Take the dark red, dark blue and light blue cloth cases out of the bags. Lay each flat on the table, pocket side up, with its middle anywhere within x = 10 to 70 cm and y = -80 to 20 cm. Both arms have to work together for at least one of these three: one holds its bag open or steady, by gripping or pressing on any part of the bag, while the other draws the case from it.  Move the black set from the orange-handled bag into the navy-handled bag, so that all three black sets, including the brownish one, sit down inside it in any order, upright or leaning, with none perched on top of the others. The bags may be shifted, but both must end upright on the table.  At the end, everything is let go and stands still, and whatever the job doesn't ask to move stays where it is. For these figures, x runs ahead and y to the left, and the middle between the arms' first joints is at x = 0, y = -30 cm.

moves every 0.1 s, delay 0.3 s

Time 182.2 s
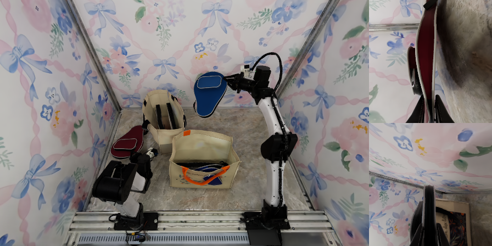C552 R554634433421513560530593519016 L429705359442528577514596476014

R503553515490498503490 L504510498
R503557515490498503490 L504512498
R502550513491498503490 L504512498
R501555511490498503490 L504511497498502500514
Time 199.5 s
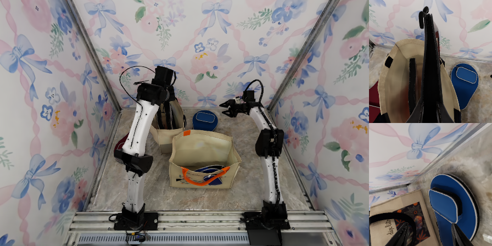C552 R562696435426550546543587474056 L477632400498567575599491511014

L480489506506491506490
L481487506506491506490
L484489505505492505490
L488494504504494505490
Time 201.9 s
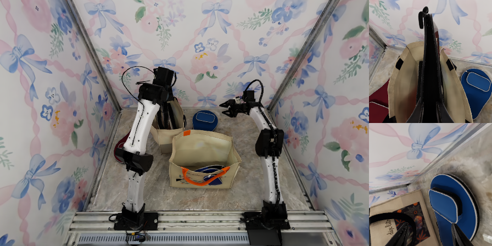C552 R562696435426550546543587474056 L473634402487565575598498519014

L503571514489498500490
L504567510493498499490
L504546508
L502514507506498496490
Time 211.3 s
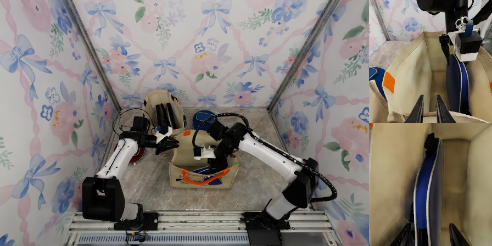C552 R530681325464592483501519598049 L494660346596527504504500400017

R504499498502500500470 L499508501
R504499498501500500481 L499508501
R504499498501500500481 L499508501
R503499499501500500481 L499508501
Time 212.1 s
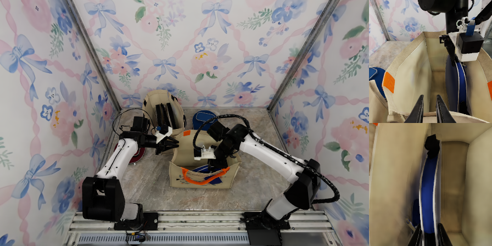C552 R530681325462591484500517599020 L494660346596527504504500400017

R496492510 L499508501
R495484508500501499490 L499508501
R495472508501502499490 L499508501
R497465507 L499508501
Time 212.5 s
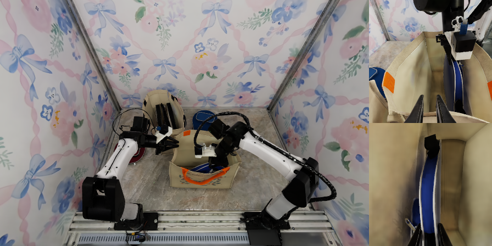C552 R531681327463592484500517599020 L494660346596527504504500400017

R500463503502503499490 L499508501
R502464500502503499490 L499508501
R505466495504503499490 L499508501
R505465493506503500490 L499508501
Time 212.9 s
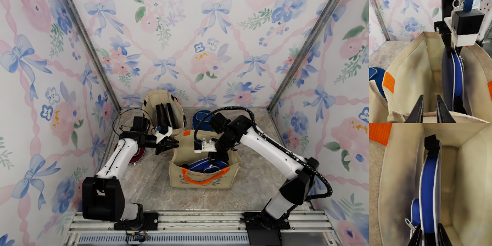C552 R530671330462592488500513599020 L494660346596527504504500400017

R505464491510503502490 L499508501
R507459491513503504490 L499508501
R508454490516503507490 L499508501
R507452492517503508490 L499508501
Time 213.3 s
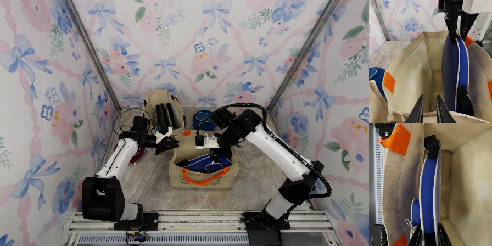C552 R531661329463592493500508600019 L494660346596527504504500400017

R507455493517503508490 L499508501
R506457494517504508490 L499508501
R506457495517505509490 L499508501
R506454495517505511490 L499508501
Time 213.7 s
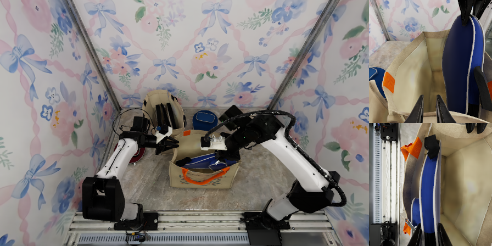C552 R534649324458591506500494600019 L494660346596527504504500400017

R507449497517506514490 L499508501
R507446499516507516490 L499508501
R505450502514507516490 L499508501
R503455505512508517490 L499508501
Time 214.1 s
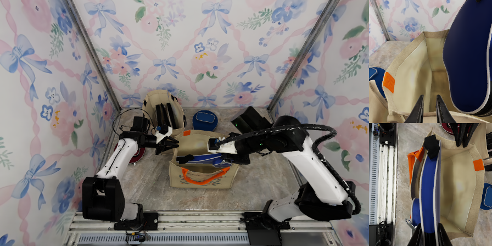C552 R537638319453586518501480598019 L494660346596527504504500400017

R502461508509508516490 L499508501
R500464510508507516490 L499508501
R497465512508507516490 L499508501
R496467511507506515490 L499508501
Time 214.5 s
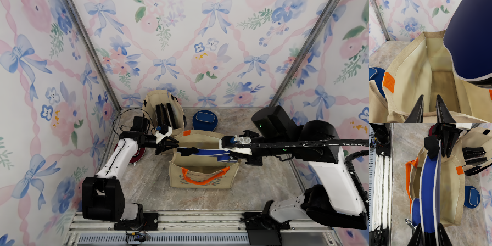C552 R541627317445578528507471595019 L494660346596527504504500400017

R493469511507505514490 L499508501
R492469512507505515490 L499508501
R493471512506505515490 L499508501
R493470513506505516490 L499508501
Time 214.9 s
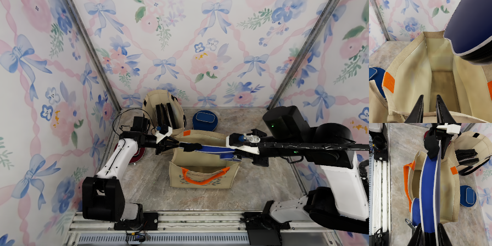C552 R543622316441574532513469594019 L494660346596527504504500400017

R492469514506505516490 L499508501
R491469514506504516490 L499508501
R489472513506503514490 L499508501
R488473512507502513490 L499508501
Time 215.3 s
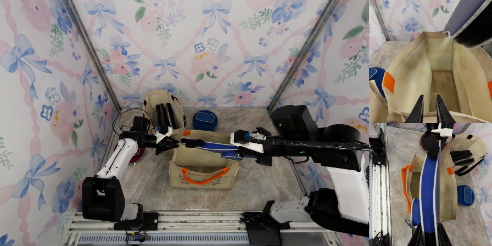C552 R545620316439572535517469594019 L494660346596527504504500400017

R487473511507502512490 L499508501
R488473511507502512490 L499508501
R488474511508502512490 L499508501
R488475512507501511490 L499508501
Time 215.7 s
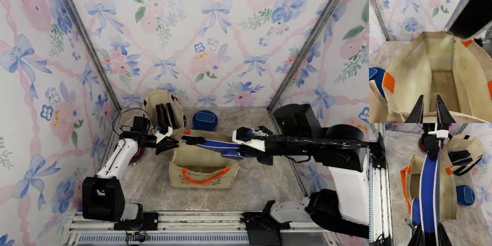C552 R546619317438570535521471593019 L494660346596527504504500400017

R488478511507501510490 L499508501
R490481509506501509490 L499508501
R491487509505500506490 L499508501
R493491506503500504490 L499508501
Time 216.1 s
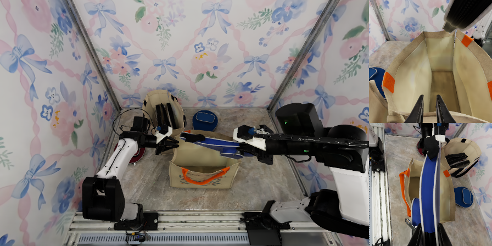C552 R545617317436568537523471593019 L494660346596527504504500400017

R496495504 L499508501
R498498503 L499508501
R499500502 L499508501
L498508501
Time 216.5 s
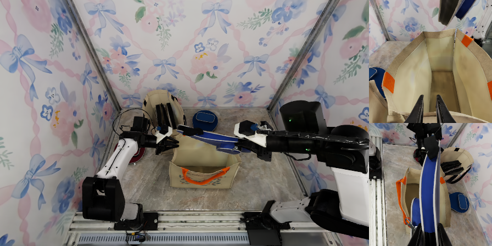C552 R543612319432561540525468591019 L494660346596527504504500400017

L499508501
L499508501
L499508501
R501500507499503503490 L498508501
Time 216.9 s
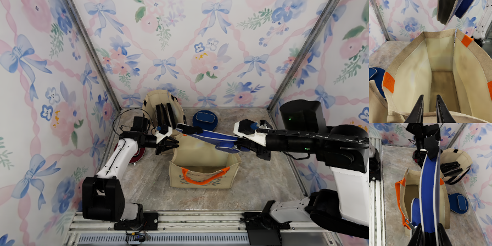C552 R542612320431560541526468591019 L494660346596527504504500400017

R502498514497506506490 L499508501
R504497525494510511490 L499508501
R506495530492512516490 L498508501
R506495533491513519490 L498508501
R505492532492512521490 L499508501
R505489531492511523490 L499508501
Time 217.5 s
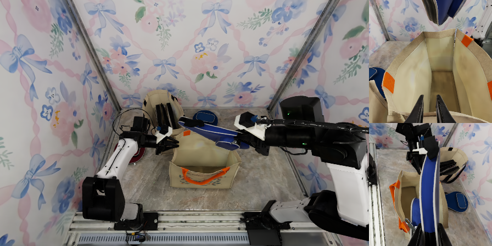C552 R544612326432558544535473590019 L494660346596527504504500400017

R507487531493511524490 L498508501
R509488533493510525490 L498508501
R510489533493510525490 L499508501
R505489519496505519490 L499508501
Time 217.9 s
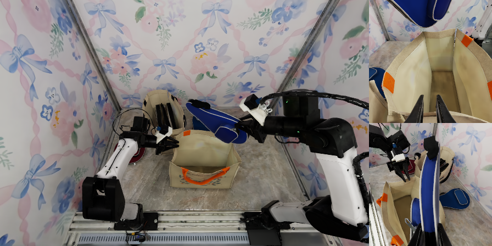C552 R548613340431551552555490583019 L494660346596527504504500400017

R505489518496504518490 L498508501
R508491521495505519490 L498508501
R507494518495504516490 L499508501
R511500524494506516490 L499508501
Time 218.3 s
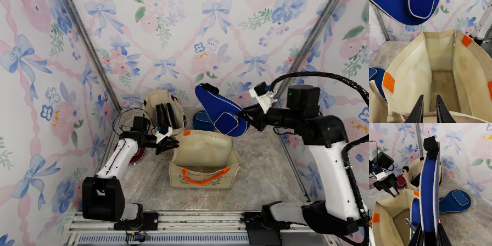C552 R553612352430542558567508574019 L494660346596527504504500400017

R512502526493505518490 L498508501
R510504523493504516490 L498508501
R514507526493505516490 L498500501
R514509527493505516490 L498492501
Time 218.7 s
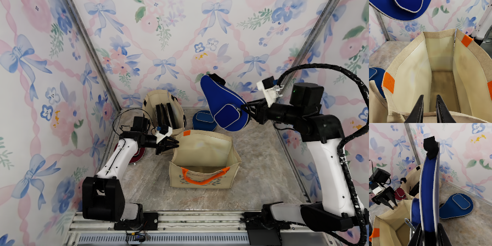C552 R558611360430534563570521568019 L494660346596527504504500400017

R514510524493504516490 L499488501
R516515525492505515490 L495476502501499501514
R516519524492504516490 L493464502503500500514
R516520523492504515490 L491454503505500498507
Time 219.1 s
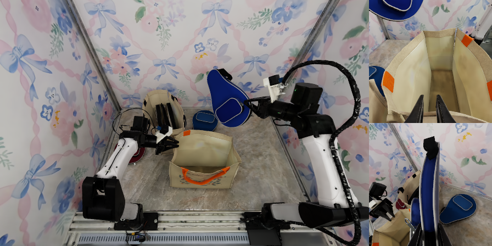C552 R564614369431528566572536559019 L494660346596529504505498400017

R517523522491504515490 L488450502508501497529
R517526521491504515490 L484453501508500496529
R517528519491504515490 L483457500507500496515
R516532516490504515490 L489466499507501495500
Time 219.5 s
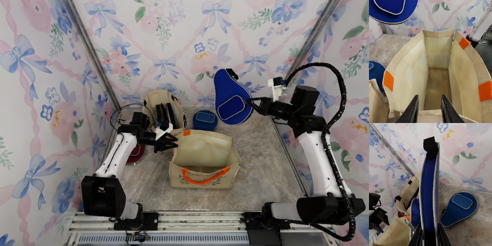C552 R571622377433525570570551550019 L492655346594533502505492400038

R516533514491504515490 L494473499508501495500
R515535512491504515490 L498478499508501494500
R509523508494502511490 L498478502509501494500
R509524506494501511490 L498478505510500494500
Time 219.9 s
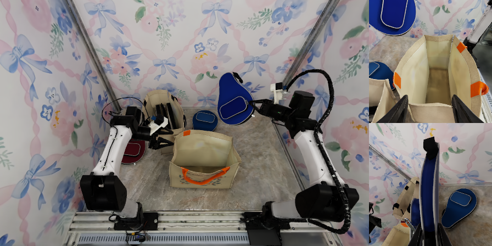C552 R577631383435523572566563540019 L488648347594535503506493400059

R509526504494501511490 L498478506511500494500
R512535503491502512490 L500479505510500494500
R509530503492502510490 L501483503508500495500
R509531502492502510490 L501488501506500496500
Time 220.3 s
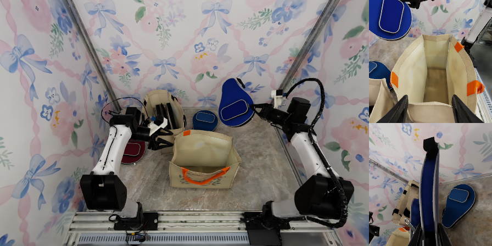C552 R583641387436522574560574530019 L488648345594535501505491400059

R509532500492502511490 L500492500504500498500
R511538500491502512490 L500494499
R508531500492501510490 L500497498
R507533499492502510490
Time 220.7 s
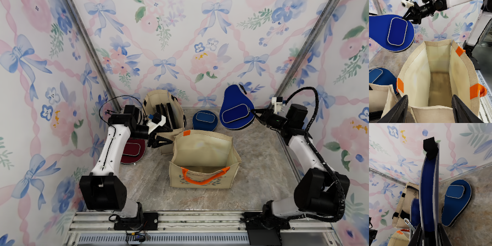C552 R587651389438522575554581521019 L487644347595531503505497400059

R507532497493502511490
R510538496492502512490
R507531497493502510490 L500502500
R507532496492502510490 L500502500
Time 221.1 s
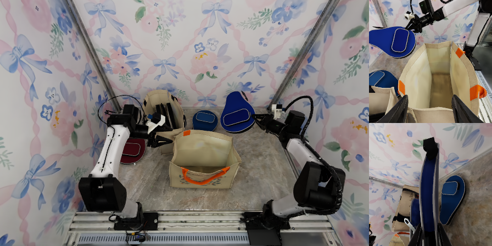C552 R592663390439522576546588511019 L487642346595529504504500400059

R507532495493502511490 L500502500
R510539495491503512490 L500502500
R507533495492502510490 L500502500
R506534493491502511490 L500502500
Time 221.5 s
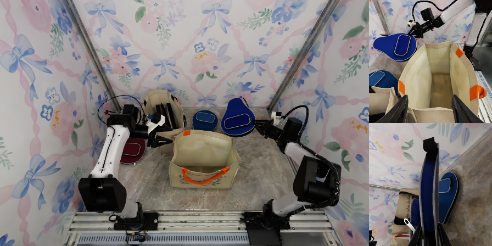C552 R596673389441522577538592503019 L487642346595529504504500400059

R505532492493502511490 L500502500
R508539491492503512490 L500502500
R505533491492502510490 L500502500
R504534491492502510490 L500502500
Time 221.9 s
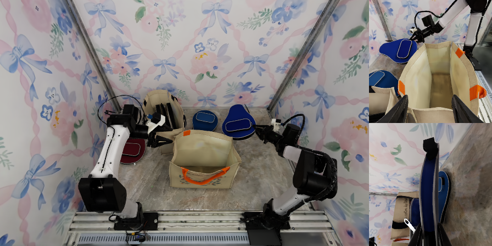C552 R600684389443523579529595494019 L487642346595529504504500400059

R503533491494502510490 L500502500
R504537490493502510490 L500502500
R501542490494501509490 L500502500
R497539492496499506490
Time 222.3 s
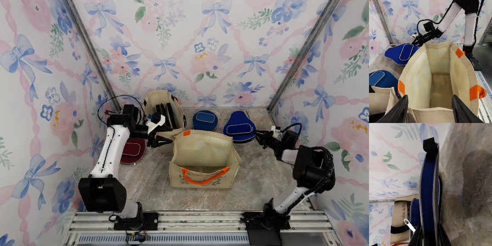C552 R603695387445524580521597486019 L487642346595529504505500400059

R494528494499498504490
R494523494498498503490
R494519492495499504514
R493516491494499504510
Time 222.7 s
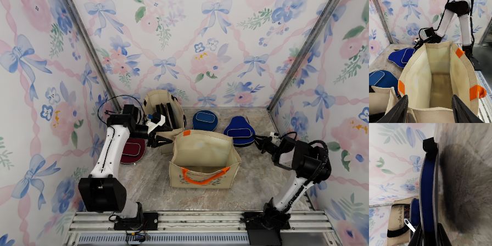C552 R605706387446523581515597483019 L487642346595530504505500400059

R494515491493499504508
R493516490492499504500
R494516490492499504500
R494517490492499504500
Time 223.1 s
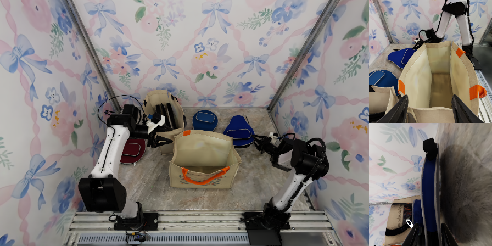C552 R605708387445520581515598486029 L487642346595530504505500400059

R494518491489499501507
R496519492486500498507
R498518493483500493517
R502514496482501488513
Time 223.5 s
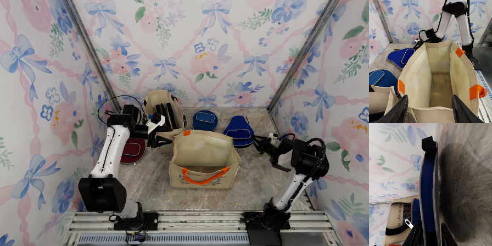C552 R605709386445521581515598484030 L487643346595530504505499400059

R507507496483501485515
R509506491484500485509
R514501480487501489505
R518494471490500493500
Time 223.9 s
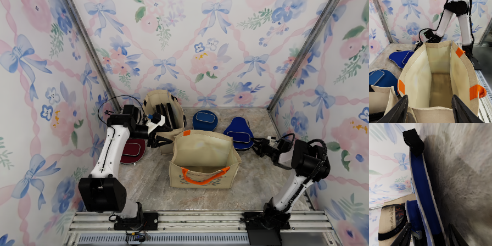C552 R605715384445535576518593469049 L487643346595530504505499400059

R517479473494500495500
R512470480496500496500
R503469486497498498500
R500473490497498499500
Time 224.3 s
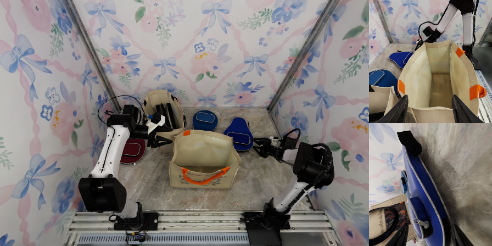C552 R609714380450548572526588460056 L487643346595530504505499400059

R498482490497498500500
R498485491497499501500
R499485493
R500483496
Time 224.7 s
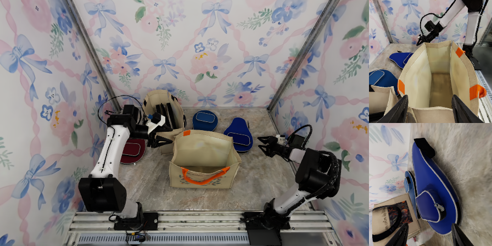C552 R611705377451549572528587460056 L487643346595530504505499400059

R501481497
R500482497
R500483497
R500483497
